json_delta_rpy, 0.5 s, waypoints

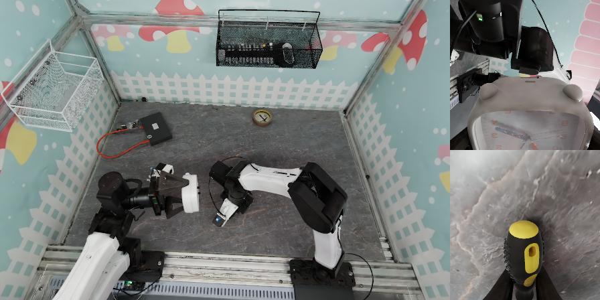R 207 -24 17, 0 -2 -100, 58 82 -2, 19. L 144 127 254, 15 -99 0, 20 3 98, 92. Camera -130 19 875, 57 1 -82, 5 -100 2

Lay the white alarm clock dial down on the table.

{"right": {"position": {"x": -5.5, "y": 3.0, "z": 0.2}, "rotation": {"roll": 0.6, "pitch": -0.1, "yaw": 12.3}, "grip": 0.14}, "left": {"position": {"x": -0.2, "y": 0.0, "z": 0.0}, "rotation": {"roll": 0.0, "pitch": 0.0, "yaw": -0.1}, "grip": 0.55}}
